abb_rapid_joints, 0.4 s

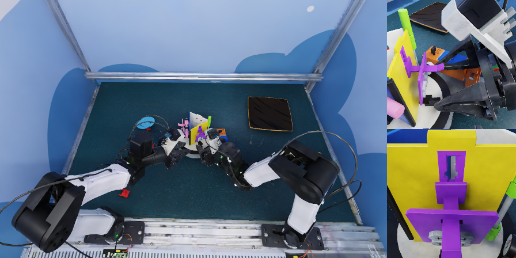R joints 48 105 32 52 12 5, 332 -10 82, 78 51 -35, 55 -84 -1, 69. L joints -27 75 24 27 30 13, 275 69 144, 47 -81 -35, -86 -50 0, 30. Camera -123 27 847, 57 2 -82, 2 -100 0
T_ROB_R: MoveAbsJ [47.9,105.5,32.2,52.3,11.6,4.9], vmax, fine, tool0;
T_ROB_R: g_MoveTo 68.5;
T_ROB_L: MoveAbsJ [-27.5,74.9,23.7,27.4,30.2,12.5], vmax, fine, tool0;
T_ROB_L: g_MoveTo 29.5;

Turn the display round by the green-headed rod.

T_ROB_R: MoveAbsJ [49.3,97.8,26.8,51.8,12.9,5.7], vmax, fine, tool0;
T_ROB_R: g_MoveTo 68.8;
T_ROB_L: g_MoveTo 30.4;
